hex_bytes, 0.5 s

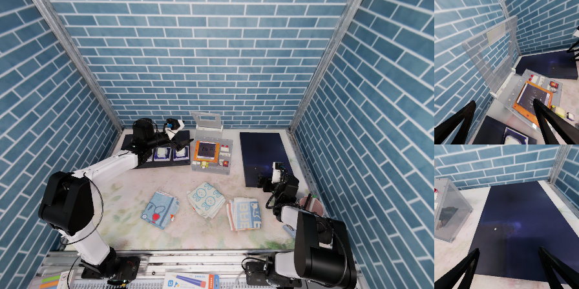R 256 716 402, -7 45 89, 99 11 3, 94. L -135 539 527, 80 18 57, 47 40 -79, 93. Camera 800, 1 77 64, 100 -1 0

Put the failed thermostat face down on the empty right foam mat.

8008008008008008000007039C6850A5E54853700B
